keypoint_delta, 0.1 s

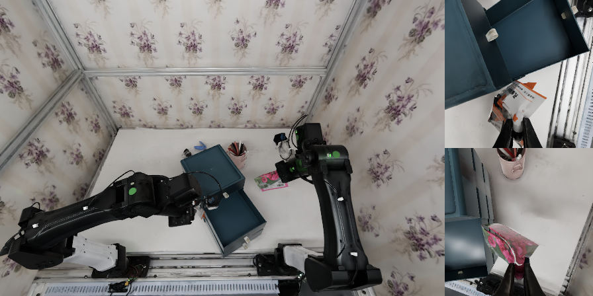R 205 567 374, -16 89 42, 93 -1 37, 8. L -93 604 258, 32 90 30, 12 28 -95, 9. Camera 866, 0 76 65, 100 0 0

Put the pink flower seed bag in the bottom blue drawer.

R507512510521508490505506485 L519480501513495494526498477
